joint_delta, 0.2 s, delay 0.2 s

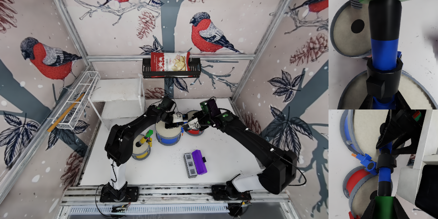R joints 28 81 74 -42 -4 -90, 337 -112 231, 52 37 -77, 69 35 63, 24. L joints -35 111 94 -41 22 56, 363 -26 164, 18 -57 -80, -97 5 -25, 29. Camera -124 59 879, 65 -1 -76, -1 -100 0

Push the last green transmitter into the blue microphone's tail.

R494496504480480496476 L494490515520530486471
